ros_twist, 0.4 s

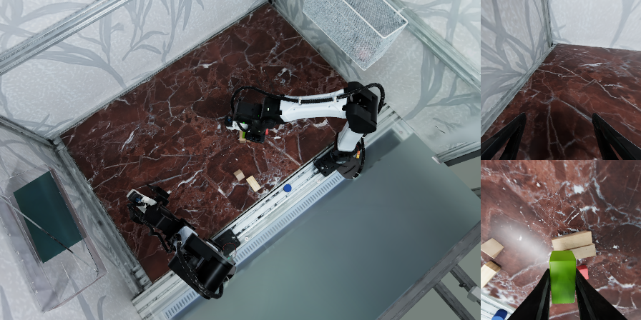R 263 -66 78, 19 14 -97, 68 -74 3, 29. L 312 395 70, 88 26 -39, 29 -96 0, 92. Camera -10 188 1064, 21 -16 -96, -60 -80 0

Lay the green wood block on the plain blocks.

right_twist: {linear: {x: 0.061, y: -0.016, z: -0.015}, angular: {x: -0.02, y: 0.00, z: 0.20}}
right_gripper: {position: 0.017}
left_twist: {linear: {x: 0.000, y: 0.000, z: 0.000}, angular: {x: 0.00, y: 0.00, z: 0.00}}
left_gripper: {position: 0.092}
